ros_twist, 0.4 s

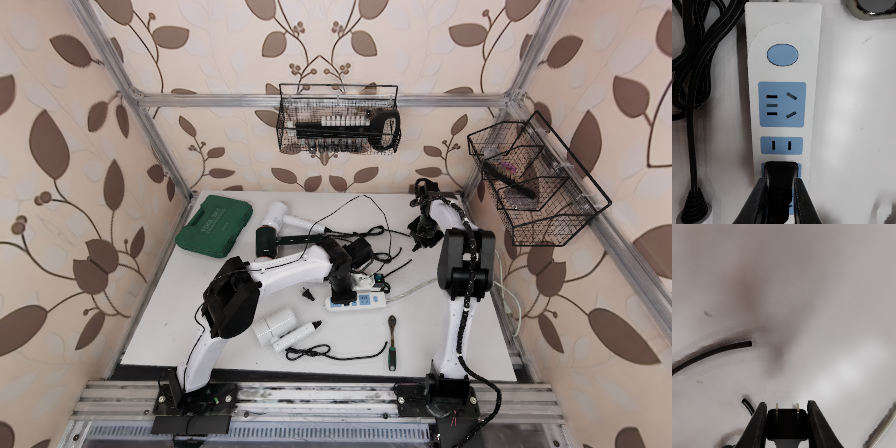R 461 -338 57, 14 -6 -99, -75 -66 -7, 27. L 262 -81 60, 2 -16 -99, -99 -10 0, 18. Camera -121 -58 878, 63 1 -78, 1 -100 -1

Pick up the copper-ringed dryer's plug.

right_twist: {linear: {x: -0.025, y: 0.067, z: 0.025}, angular: {x: 0.28, y: 0.13, z: -0.05}}
right_gripper: {position: 0.016}
left_twist: {linear: {x: 0.004, y: -0.007, z: 0.048}, angular: {x: -0.07, y: 0.00, z: 0.00}}
left_gripper: {position: 0.000}
